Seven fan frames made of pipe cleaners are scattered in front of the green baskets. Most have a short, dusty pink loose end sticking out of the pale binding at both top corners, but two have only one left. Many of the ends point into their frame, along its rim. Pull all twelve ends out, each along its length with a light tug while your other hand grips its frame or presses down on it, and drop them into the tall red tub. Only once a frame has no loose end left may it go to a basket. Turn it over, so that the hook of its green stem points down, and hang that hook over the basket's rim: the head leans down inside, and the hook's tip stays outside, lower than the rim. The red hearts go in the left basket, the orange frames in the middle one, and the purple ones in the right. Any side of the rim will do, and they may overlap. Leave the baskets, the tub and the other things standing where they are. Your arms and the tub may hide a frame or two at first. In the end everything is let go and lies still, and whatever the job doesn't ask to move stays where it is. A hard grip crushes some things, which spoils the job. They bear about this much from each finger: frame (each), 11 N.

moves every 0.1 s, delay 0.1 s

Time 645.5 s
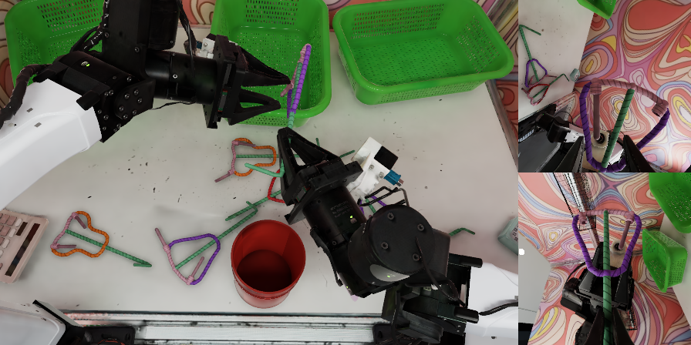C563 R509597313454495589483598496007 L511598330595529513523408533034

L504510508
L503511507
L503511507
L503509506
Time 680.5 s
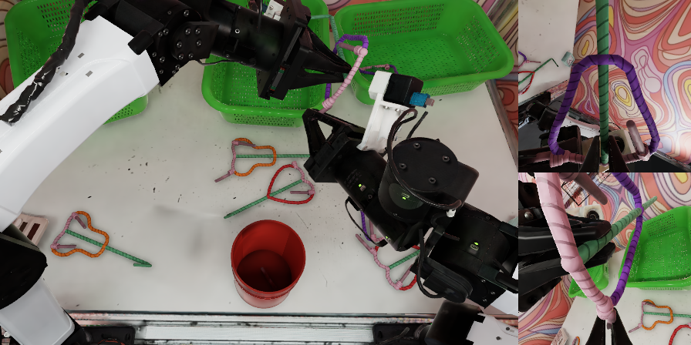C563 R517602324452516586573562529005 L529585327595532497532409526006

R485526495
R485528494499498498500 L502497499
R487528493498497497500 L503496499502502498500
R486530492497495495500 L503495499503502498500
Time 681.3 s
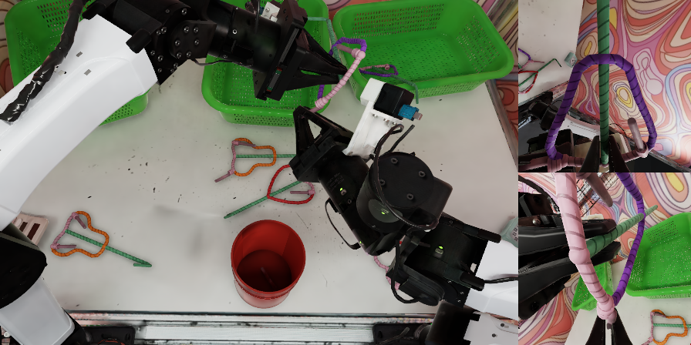C563 R515602325457508590570566527005 L528586328594534497533410527006

R483542488494492490500 L502495500
R484542488493491489500 L502496500
R484542488493491489500 L502496500
R484543488492490488500 L502496500
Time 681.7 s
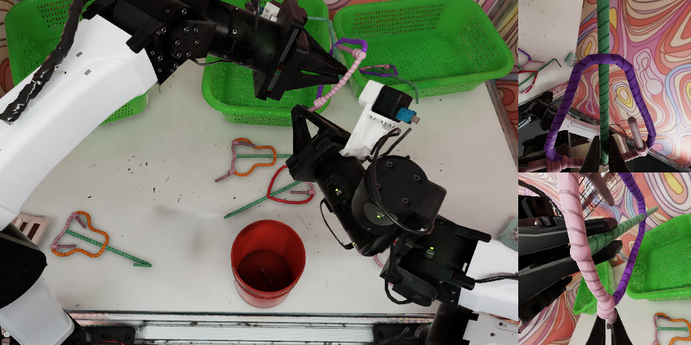C563 R514602326459505591569567527005 L528586328594534497533410527006

R484543488492490488500 L502496500
R485543487492490487500 L502497499
R485544487492490487500 L502497499
R484544487492490487500 L501498500
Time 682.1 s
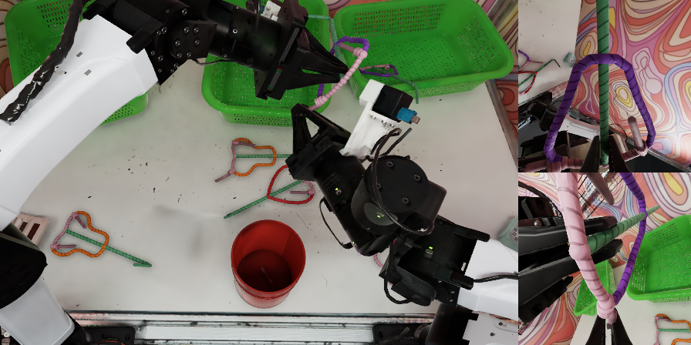C563 R514602326459505591568568527005 L528586328594533497532409526006

R484545487492490487500
R484545487492490486500
R484546487491490486500
R484546487491489486500
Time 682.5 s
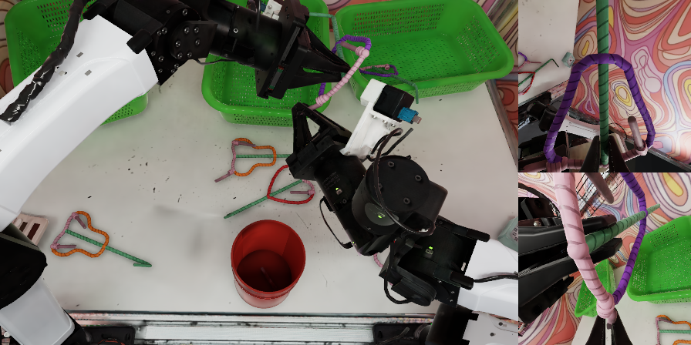C563 R514601326459504591568568527005 L529585327595532497532409525006

R484546487491489486500
R481548486491489486500
R479550486491489486500
R478551486491490486500
R478551486492490487500
R476553485492489486500
R476554485491488485500
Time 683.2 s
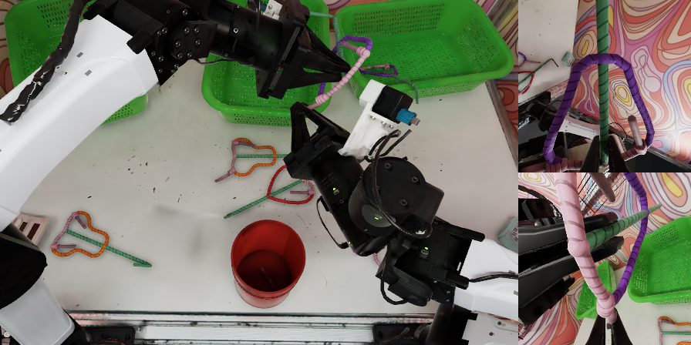C563 R514601326461502592567569527005 L529585327595532496532409525006

R477553484491488485500
R478554484491487484500
R487542488493491488500 L497506501498499503500
R496516493497495496500 L493514504495497506500
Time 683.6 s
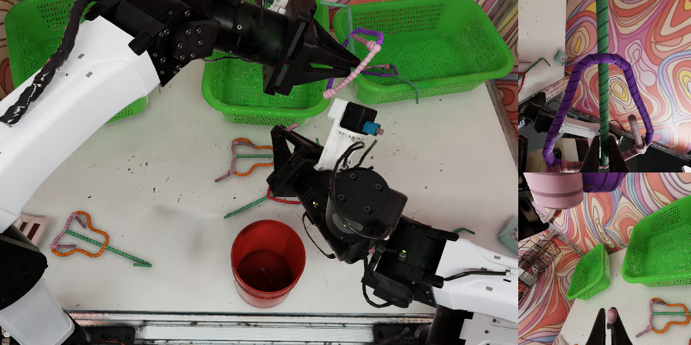C563 R508613324454514588573563528005 L531581326596527495528406521006

R498507494499497498500 L493516504495497506500
R498506495499497498500 L494516502495497506500
R499506495 L495514503496497505500
R500504496 L496513503497498505500
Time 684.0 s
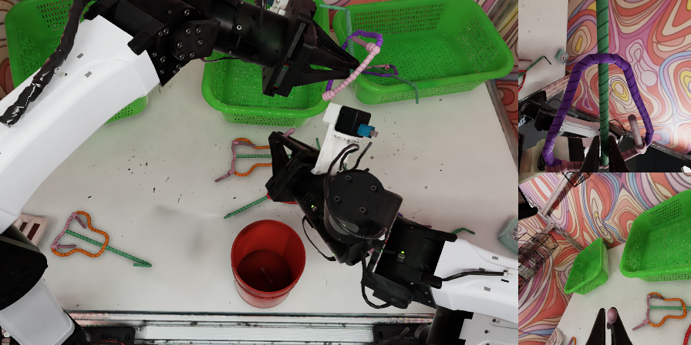C563 R507615323453516586573562528005 L530582326596529494529407523006

R500502498 L496510503498498503500
R500499499 L497507503
L499505503
L500503501
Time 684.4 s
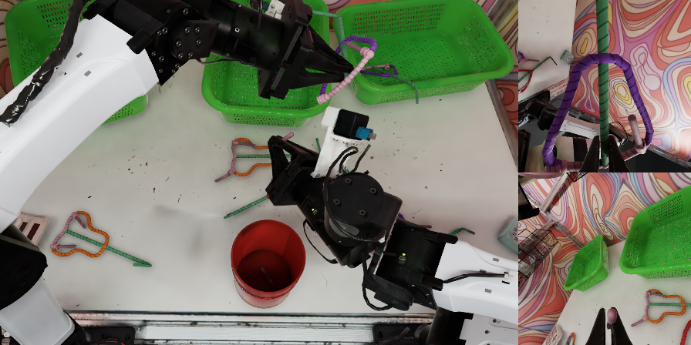C563 R507616322451517586573561529005 L529584326595531496531408525006

hold
hold
hold
hold
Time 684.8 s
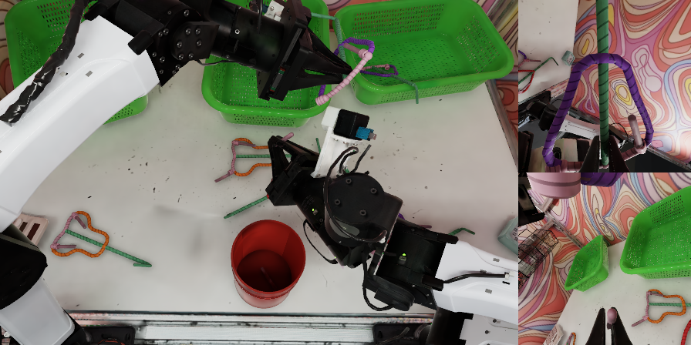C563 R507616322451517586573562529005 L529585327595532496532409526006

hold
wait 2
R503502494 L499498499504501500500
R505504488 L498498498508501500500
R508503479501500500500 L495497496516501500500
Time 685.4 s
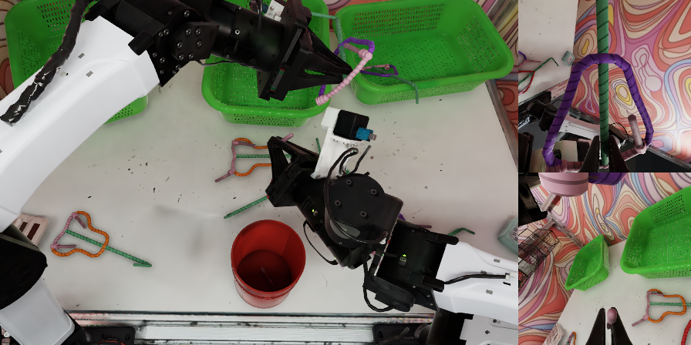C563 R507616321451517585573562530005 L529585327595532496532408524006

R510500475502500499500 L493496495522501501500
R511490475503500498500 L491492495527501501500
R511482478503500497500 L491488496530501500500
R510480481503500495500 L491490497531501501500
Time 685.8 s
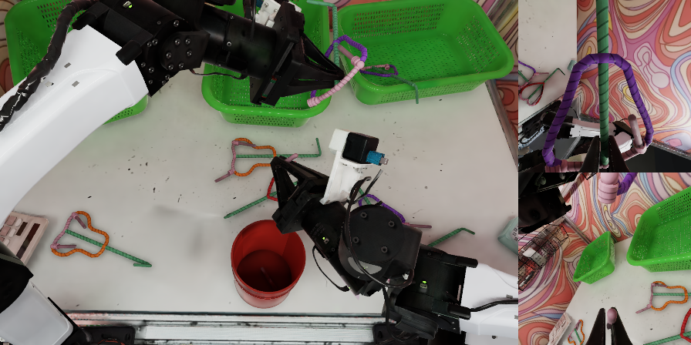C563 R508614311446514583571562535005 L526586325594533501533406508006

R508480482503499493500 L491493497531501502500
R504483483502498491500 L491494497531501502500
R503488483501497490500 L491495496531502503500
R500498484500497487500 L492494495531502503500
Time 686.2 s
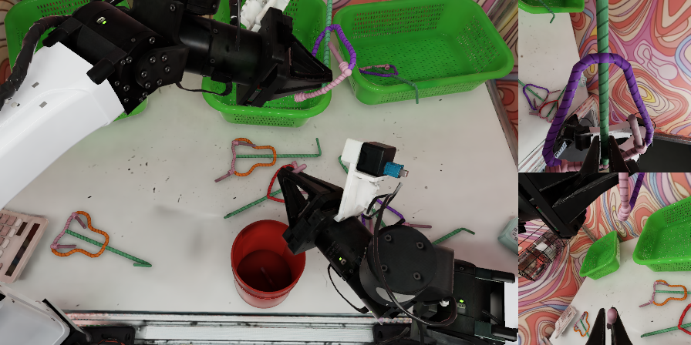C563 R509607304443514581571557540005 L522586324594534510535408482006

R499505484500496486500 L492493494532502503500
R497511483499494484500 L492495492532502503500
R497514482498493484500 L492495492532502503500
R495517477497491484500 L492494493532502504500
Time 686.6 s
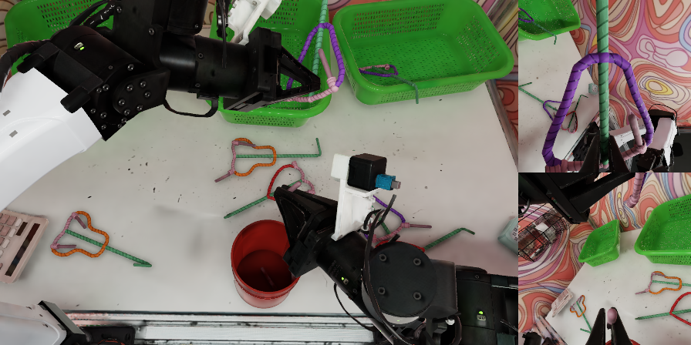C563 R508609297439522576575548546005 L519587321593533517537418456006

R493519475496490484500 L493493494530502504500
R494516481496492488500 L496493496524502503500
R495517485496493490500 L497495496521501503500
R496516487495494492500 L498496497518501503500
